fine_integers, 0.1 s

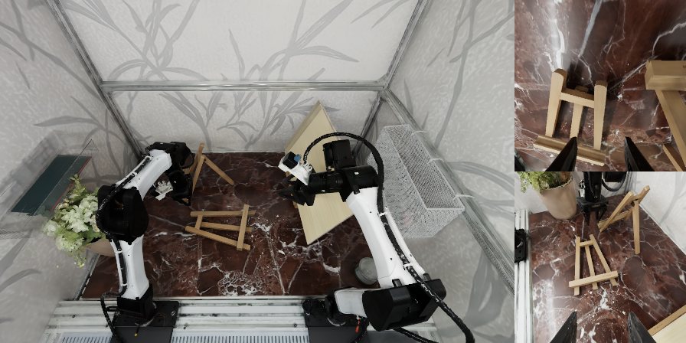R 281 -137 325, 28 77 -57, 94 -35 0, 45. L 371 217 123, -12 -13 -98, 98 12 -14, 44. Camera -119 -57 880, 64 0 -77, 0 -100 0
28068,-13738,32529,-19714,-13670,-10223,4520,37141,21695,12310,-20647,-23419,2792,4352

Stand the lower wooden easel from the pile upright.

28068,-13738,32529,-19718,-13671,-10223,4570,35108,19352,12235,-22335,-22395,1957,4418
